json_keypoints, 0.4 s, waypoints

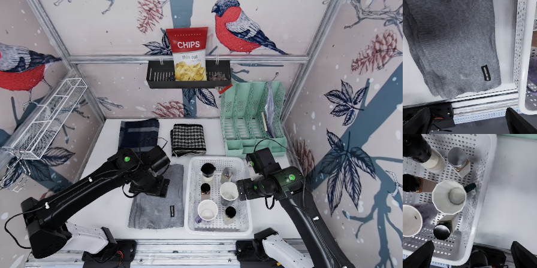R 168 -248 225, 32 8 -94, 20 -98 -2, 86. L 171 119 199, 10 -5 -99, -15 -99 4, 85. Camera -121 -63 896, 63 0 -77, 0 -100 0
{"right": {"points": [129.0, -258.4, 338.2, 157.3, -196.5, 226.0, 178.1, -300.1, 224.0]}, "left": {"points": [158.8, 124.9, 318.4, 163.2, 66.6, 201.1, 179.0, 170.6, 197.3]}}

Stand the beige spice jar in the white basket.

{"done": true}
